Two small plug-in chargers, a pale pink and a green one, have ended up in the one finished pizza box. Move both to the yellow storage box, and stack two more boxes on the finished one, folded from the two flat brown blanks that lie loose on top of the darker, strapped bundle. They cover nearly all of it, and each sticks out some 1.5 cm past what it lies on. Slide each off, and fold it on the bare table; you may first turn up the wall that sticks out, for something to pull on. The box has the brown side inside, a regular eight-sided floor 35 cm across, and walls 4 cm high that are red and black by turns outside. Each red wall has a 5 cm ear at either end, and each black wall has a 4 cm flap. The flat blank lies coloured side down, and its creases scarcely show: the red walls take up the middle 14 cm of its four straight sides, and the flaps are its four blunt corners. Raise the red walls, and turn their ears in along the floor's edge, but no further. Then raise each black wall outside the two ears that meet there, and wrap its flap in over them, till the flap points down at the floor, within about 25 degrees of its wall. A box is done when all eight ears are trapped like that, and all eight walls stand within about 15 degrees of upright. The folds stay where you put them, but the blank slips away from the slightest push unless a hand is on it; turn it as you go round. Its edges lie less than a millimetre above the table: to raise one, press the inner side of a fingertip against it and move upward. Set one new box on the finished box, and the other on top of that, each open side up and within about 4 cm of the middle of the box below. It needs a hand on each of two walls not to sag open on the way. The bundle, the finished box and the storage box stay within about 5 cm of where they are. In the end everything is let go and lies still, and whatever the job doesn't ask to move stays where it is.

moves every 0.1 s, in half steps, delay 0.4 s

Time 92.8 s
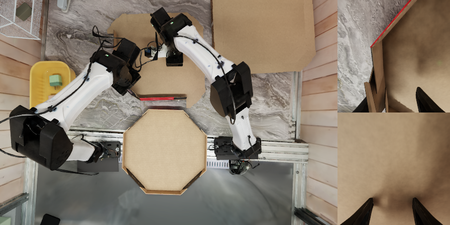C589 R504681313500599511492489599059 L459676285496600499570504571056

R494530492
R494530492
R494530492 L498474496500500502495
R494530492 L500448494500500502495
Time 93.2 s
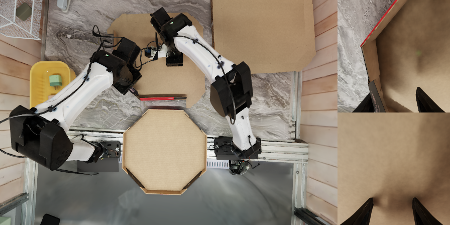C589 R504681313500599511492489599059 L460676286498600500570502571056

R494530492 L500424492
R494530492 L499408488
R494530492 L491412482
R494530492 L485422475
R494530492 L462446452494498504500
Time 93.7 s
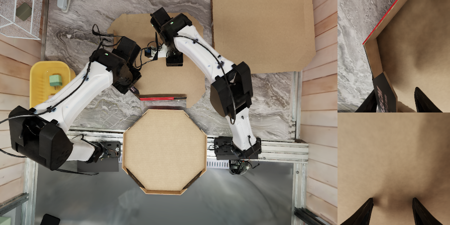C589 R504681313500599511492489599059 L461672286498600500570502571052

R494530492 L441462433494498504500
R494530492 L426470418494498504500
R494530492 L438478431494498504500
R494530492 L464516466494500504500
